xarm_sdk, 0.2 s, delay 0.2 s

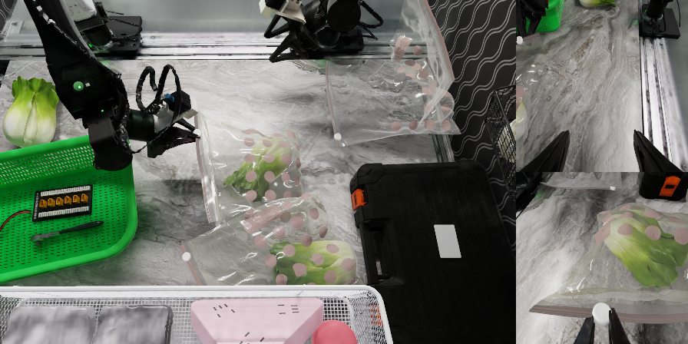R 336 -20 105, -15 79 -59, 98 17 -2, 14. L 138 151 151, 11 -78 -62, -99 -15 1, 65. Camera 677 113 716, -38 0 -92, 1 100 0
right.set_servo_cartesian([336.3, -19.8, 105.0, -178.1, -53.9, 98.5])
right.set_gripper_position(126)
left.set_servo_cartesian([137.8, 151.2, 151.4, 179.0, -51.8, -80.8])
left.set_gripper_position(595)

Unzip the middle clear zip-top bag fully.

right.set_servo_cartesian([285.9, -23.6, 104.6, -179.5, -54.3, 97.2])
right.set_gripper_position(0)
left.set_servo_cartesian([137.8, 151.2, 151.5, 179.1, -51.8, -80.8])
left.set_gripper_position(603)
